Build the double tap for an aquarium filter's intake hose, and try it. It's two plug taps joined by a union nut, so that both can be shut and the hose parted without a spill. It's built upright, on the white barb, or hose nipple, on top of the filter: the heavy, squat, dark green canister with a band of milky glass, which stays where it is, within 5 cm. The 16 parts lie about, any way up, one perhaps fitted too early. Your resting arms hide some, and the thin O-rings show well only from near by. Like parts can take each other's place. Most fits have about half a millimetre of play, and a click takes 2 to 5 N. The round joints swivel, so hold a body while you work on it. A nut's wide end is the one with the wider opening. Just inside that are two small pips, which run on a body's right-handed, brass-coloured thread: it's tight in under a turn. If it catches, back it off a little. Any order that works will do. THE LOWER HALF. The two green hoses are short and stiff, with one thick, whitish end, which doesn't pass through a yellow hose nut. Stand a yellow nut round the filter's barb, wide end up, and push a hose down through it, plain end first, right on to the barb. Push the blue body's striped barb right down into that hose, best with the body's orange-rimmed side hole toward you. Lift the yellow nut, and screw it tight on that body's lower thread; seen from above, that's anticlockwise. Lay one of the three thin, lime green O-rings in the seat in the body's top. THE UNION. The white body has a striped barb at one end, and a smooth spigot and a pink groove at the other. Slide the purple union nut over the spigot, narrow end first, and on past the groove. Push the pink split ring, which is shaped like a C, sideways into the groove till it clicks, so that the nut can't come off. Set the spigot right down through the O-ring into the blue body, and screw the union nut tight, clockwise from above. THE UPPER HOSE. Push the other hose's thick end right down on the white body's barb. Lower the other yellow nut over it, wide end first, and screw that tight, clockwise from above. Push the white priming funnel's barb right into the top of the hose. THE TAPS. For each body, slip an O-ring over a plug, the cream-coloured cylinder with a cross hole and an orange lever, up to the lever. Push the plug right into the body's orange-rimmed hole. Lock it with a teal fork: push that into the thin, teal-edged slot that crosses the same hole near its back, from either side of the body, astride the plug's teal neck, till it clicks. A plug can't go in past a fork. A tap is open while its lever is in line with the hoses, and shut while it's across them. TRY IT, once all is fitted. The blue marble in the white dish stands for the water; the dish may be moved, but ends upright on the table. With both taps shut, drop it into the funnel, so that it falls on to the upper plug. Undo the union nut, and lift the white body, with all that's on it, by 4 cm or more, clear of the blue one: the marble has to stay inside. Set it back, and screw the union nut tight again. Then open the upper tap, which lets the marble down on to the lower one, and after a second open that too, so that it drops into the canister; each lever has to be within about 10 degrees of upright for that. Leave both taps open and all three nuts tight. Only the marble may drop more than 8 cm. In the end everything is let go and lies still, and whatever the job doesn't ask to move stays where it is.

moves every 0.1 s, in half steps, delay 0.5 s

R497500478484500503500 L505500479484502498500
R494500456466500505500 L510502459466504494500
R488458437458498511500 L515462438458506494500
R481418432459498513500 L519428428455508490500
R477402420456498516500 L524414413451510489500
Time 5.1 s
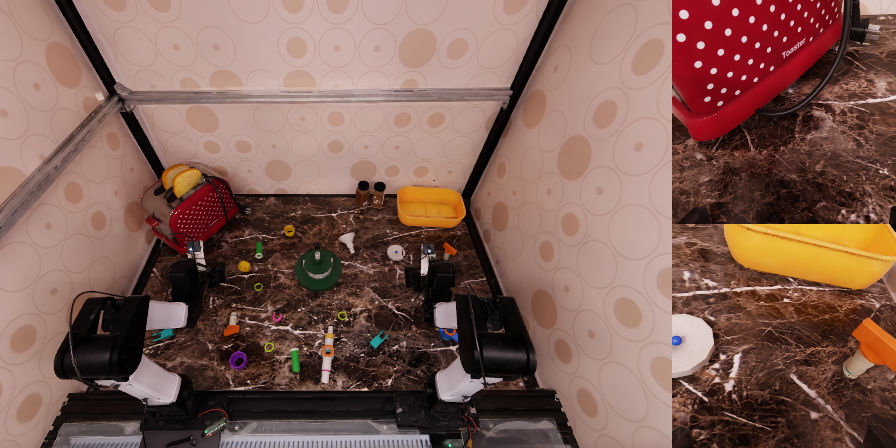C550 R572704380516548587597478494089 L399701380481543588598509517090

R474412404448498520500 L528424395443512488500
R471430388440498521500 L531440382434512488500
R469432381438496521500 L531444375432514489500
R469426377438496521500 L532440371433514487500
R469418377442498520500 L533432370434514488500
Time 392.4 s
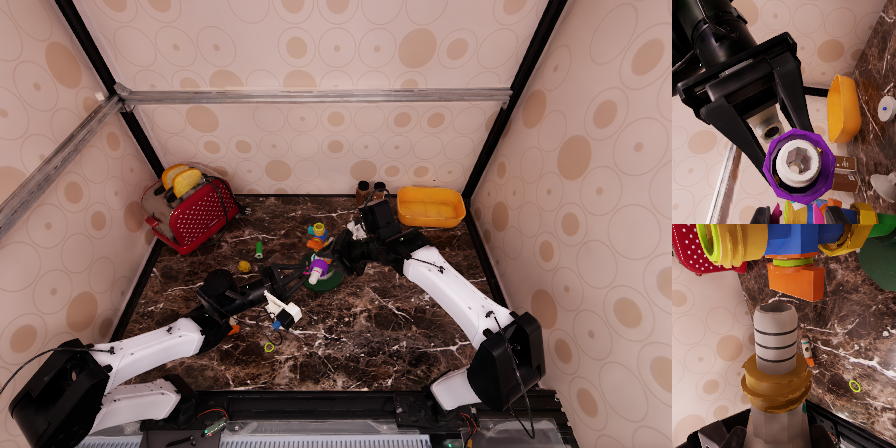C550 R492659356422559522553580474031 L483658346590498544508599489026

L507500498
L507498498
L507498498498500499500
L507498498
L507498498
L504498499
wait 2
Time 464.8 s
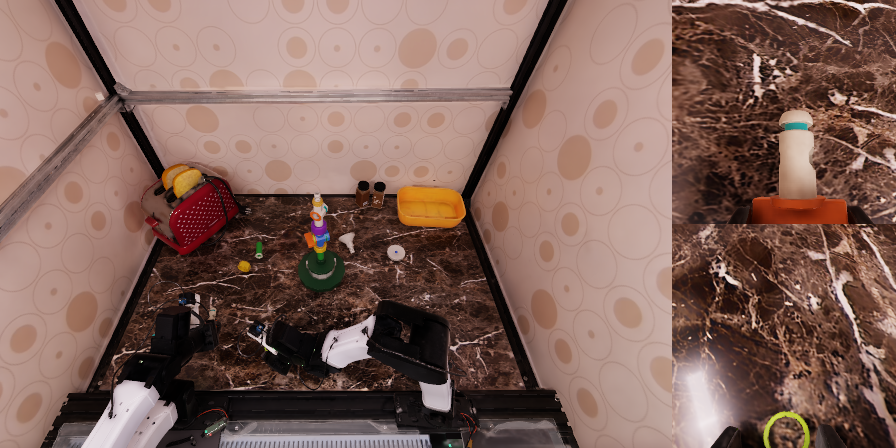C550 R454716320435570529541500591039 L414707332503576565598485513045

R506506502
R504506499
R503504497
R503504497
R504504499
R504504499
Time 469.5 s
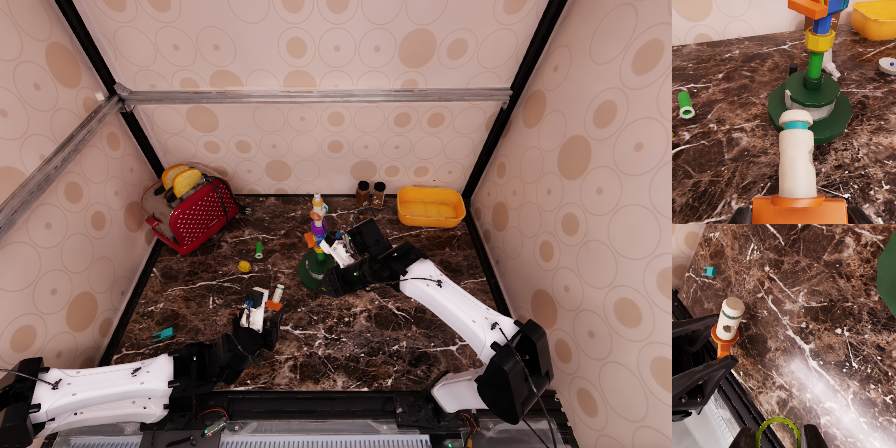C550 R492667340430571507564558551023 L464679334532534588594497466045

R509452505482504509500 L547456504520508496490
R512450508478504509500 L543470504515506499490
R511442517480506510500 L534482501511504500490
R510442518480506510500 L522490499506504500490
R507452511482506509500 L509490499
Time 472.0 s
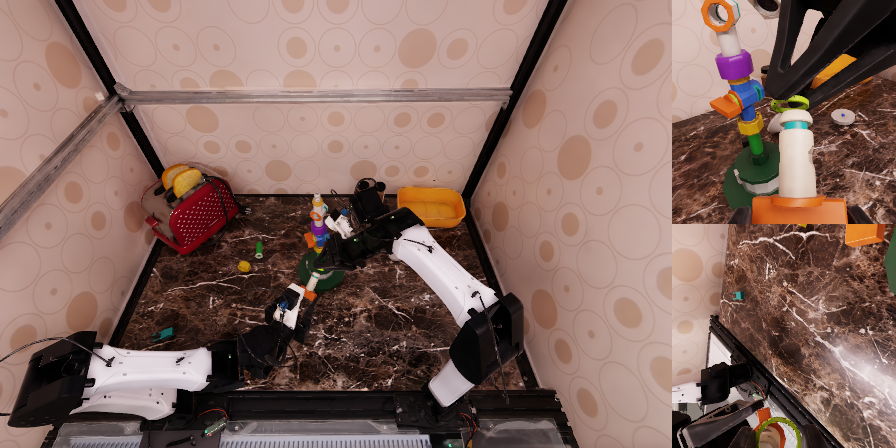C550 R490658349425566499564573524023 L484666336544513589589509454045

R499488491
R498498495
R498502499
hold
hold
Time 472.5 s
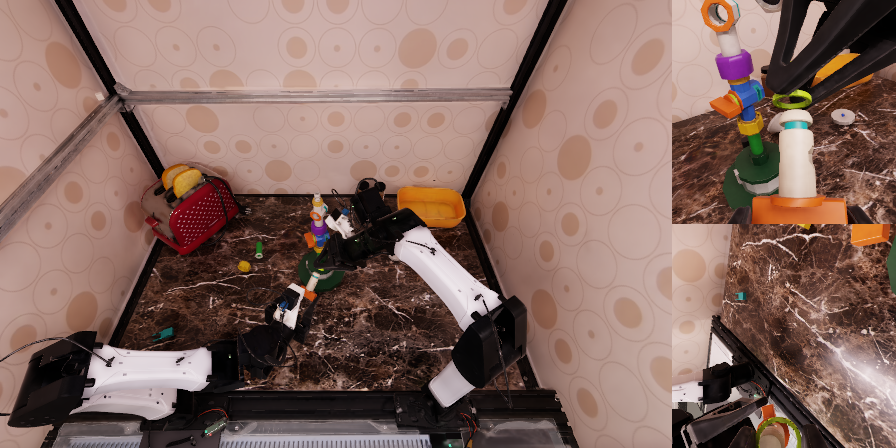C550 R490656349424565500563573526023 L484666336544513589589509454045

hold
R500500500
R499502497497500501500
R499502497
R497504497
R496504494
R494506492
R496504492
R498502493
R499498496
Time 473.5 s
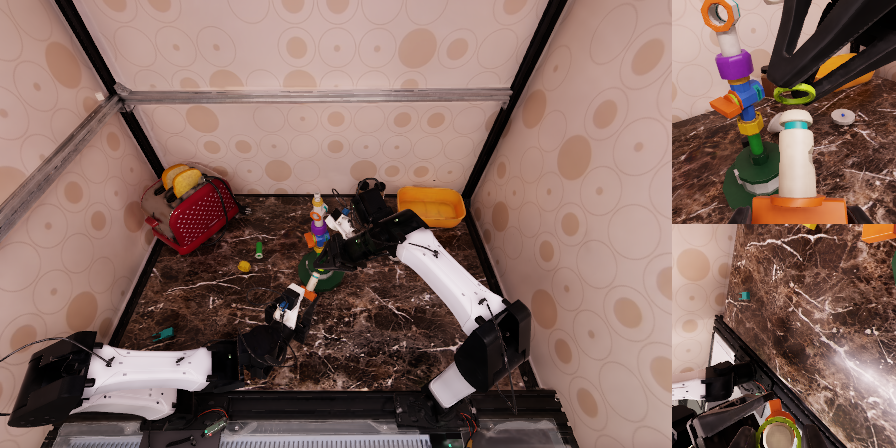C550 R490655348424565500563573527023 L484666336544513589589509454045

R499496496
R499494496
R499494496
R499494496
hold
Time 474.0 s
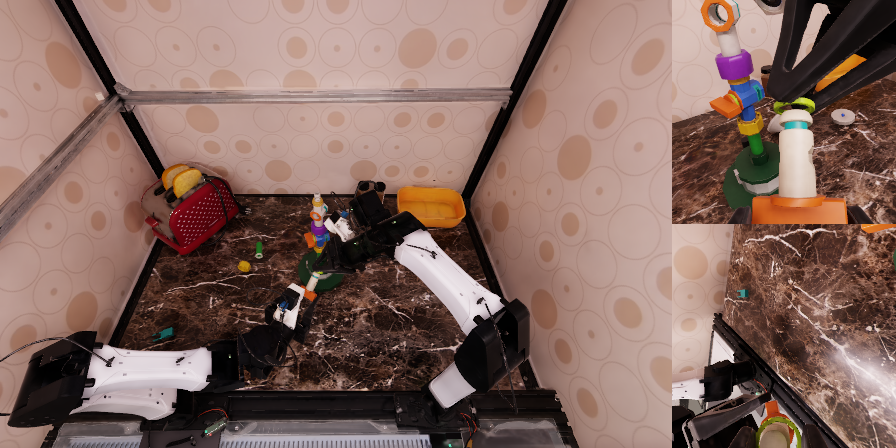C550 R490657347424565499563574525023 L484666336544513589589509454045

hold
hold
hold
R499504502
R497504501
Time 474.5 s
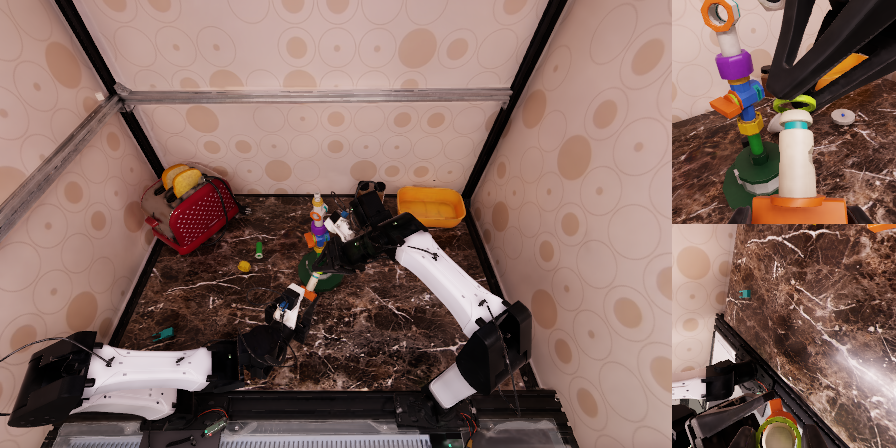C550 R489656346424564500562574526023 L484666336544513589589509454045

R496506499
R495506496
R496508494
R498506493
R499502496
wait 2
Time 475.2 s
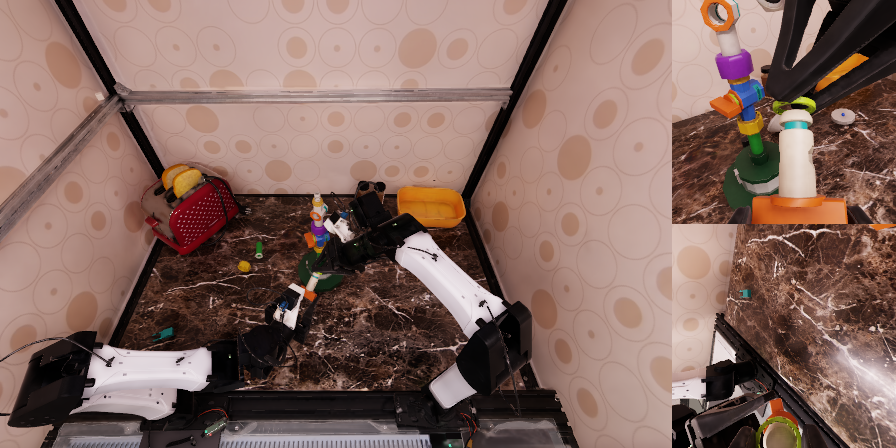C550 R489657346424564499562574526023 L484666336544513589589509454045

hold
R499500504
R497502503
R494504500504502501500
R492506497
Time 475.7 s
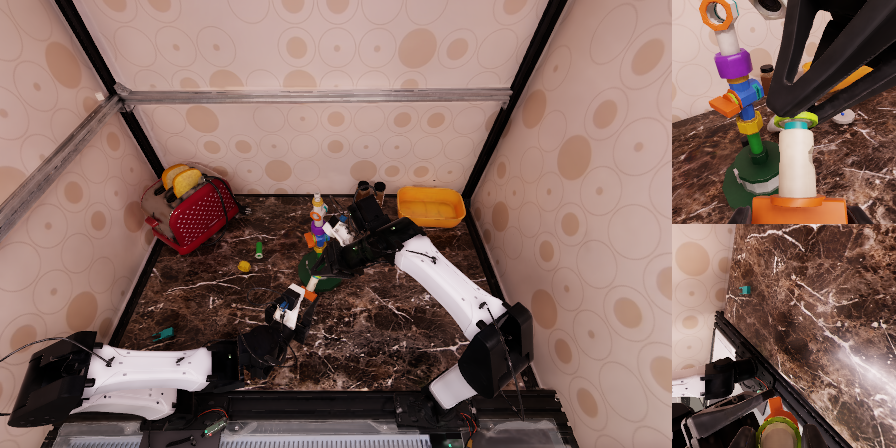C550 R489658345423564499562574525023 L484666336545513589588509454045

R491508495
R491508497
R490512492
R490510492
R491508495
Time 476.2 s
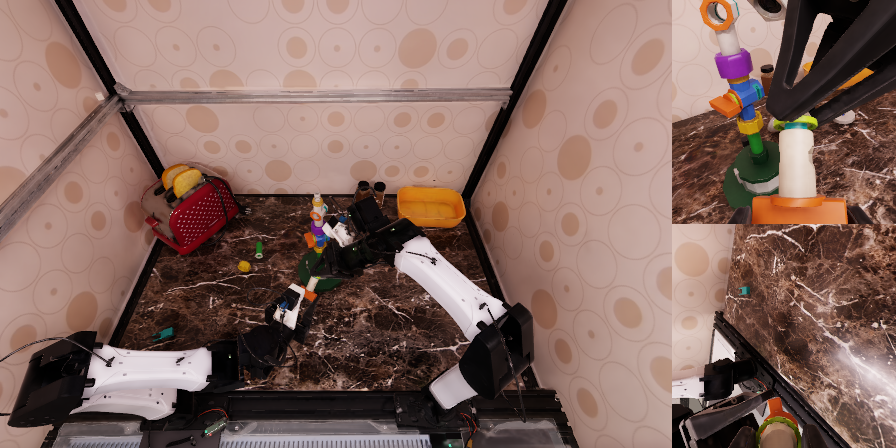C550 R488658344423564499562574526023 L484666336544513589588509454045

R493506495
R496508494500500500500
R496508492
R498506495
R499504497
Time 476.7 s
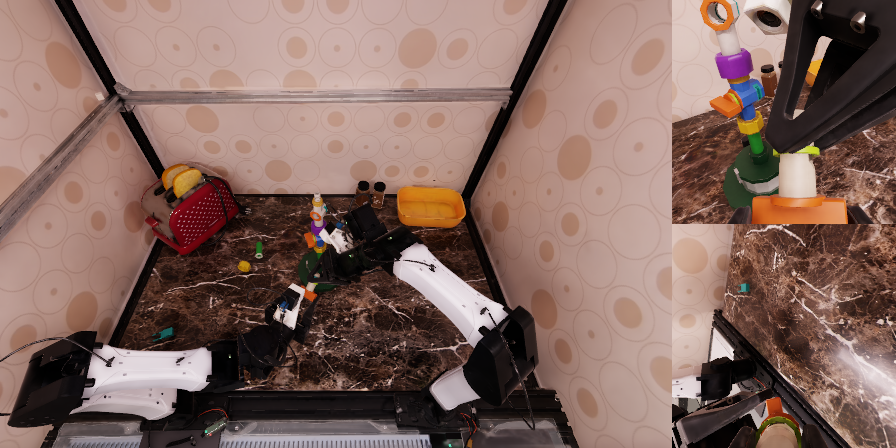C550 R486661342423564500562574526023 L484666336544513589588509454045

hold
hold
hold
R499500502501500498514
R499500502501500498511
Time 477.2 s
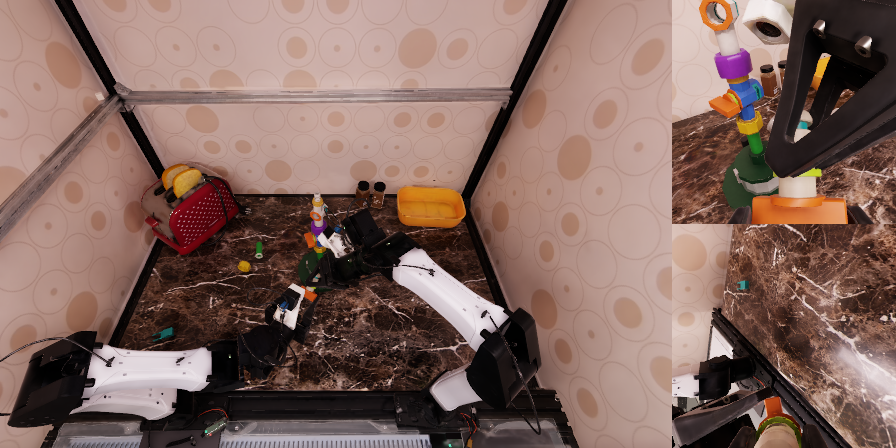C550 R486662340423564499562574526023 L484666336545513589588509454045

R499500502501500498506
hold
hold
hold
hold
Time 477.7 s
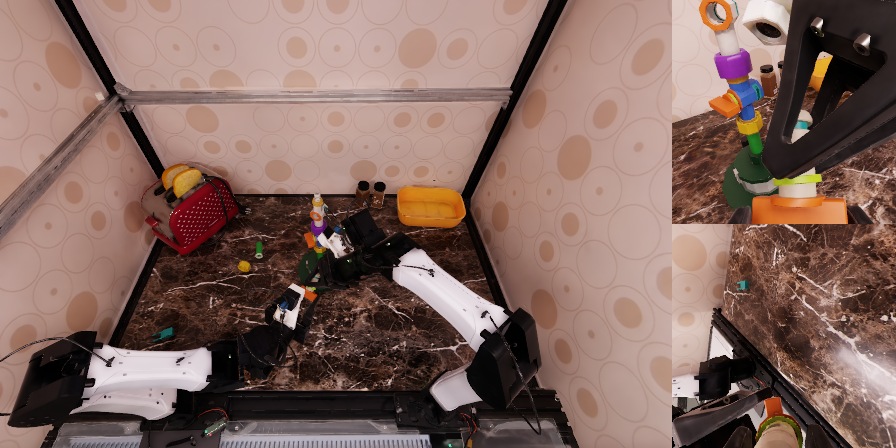C550 R485662340423564499562574526031 L484666336545513589588509454045

hold
hold
hold
hold
hold
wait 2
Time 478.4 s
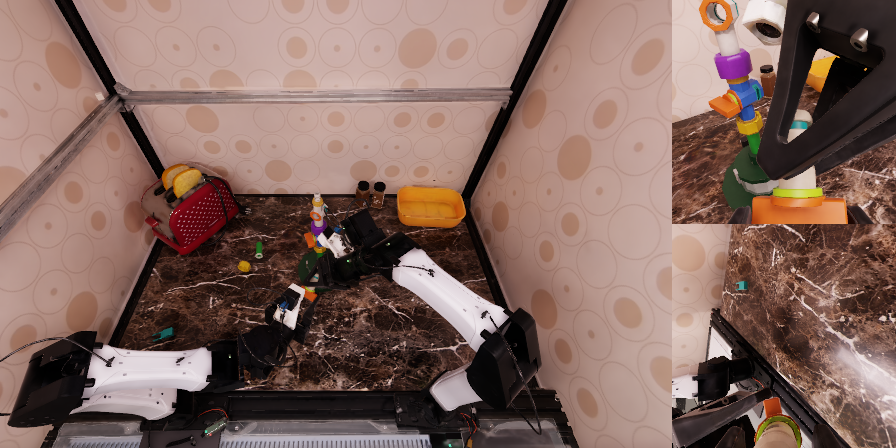C550 R486662340424565500562574526035 L484666336545513589588509454045

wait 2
R515496495498498499500
R529488489496496499500
R541474491497494501524
R548460491502494505524
R551454494513490511513 L496506505492500510490
R551454493523486514500 L492510510485500518490
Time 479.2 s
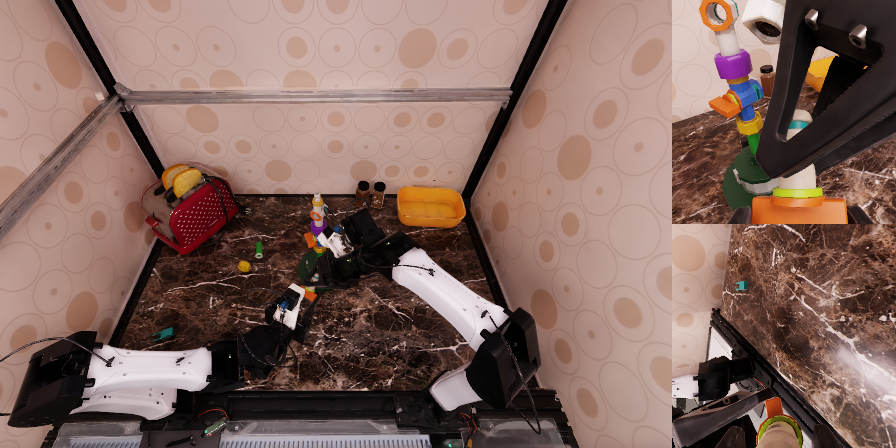C550 R486662340424565499562574526035 L484666336545513589588509454045

R550458496531484519500 L488500515481498523490
R546464497535482521500 L481490519479496524490
R544476496537480521500 L478484522476494527490
R540486499540478520500 L473486522473494529490
R539488503543478521500 L470488526469494534490
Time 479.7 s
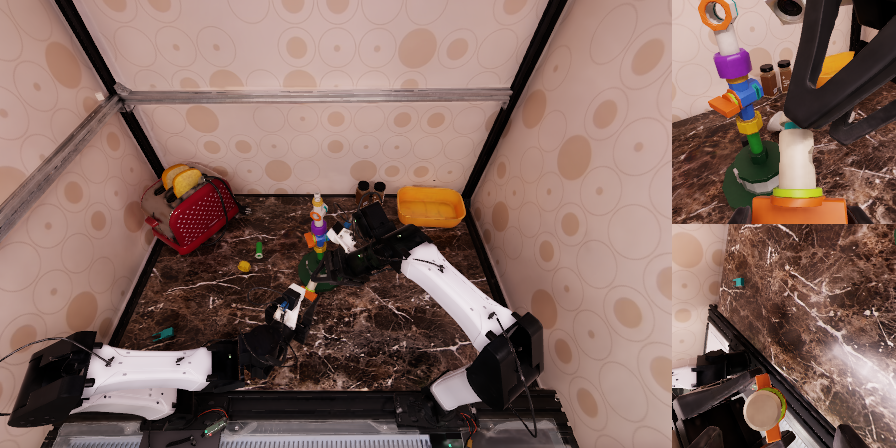C550 R493659341424565500562573529058 L484666336545515588588510454045

R536484506547476523500 L466494524466494537490
R535482510550476526500 L467498527465494541490
R532480511552476527500 L467506529462494542490
R527482514554476527500 L467512529462492542490
R523482514554476527500 L465510528463492540490
